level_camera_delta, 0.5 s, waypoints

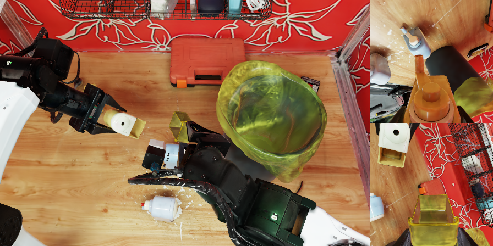R -4 518 242, -37 41 83, 32 -78 53, 47. L -174 592 322, 64 77 4, 43 -40 81, 45. Camera 838, -2 89 47, 100 2 0

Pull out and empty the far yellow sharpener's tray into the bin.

R434553509480502536455 L500500500500500500455
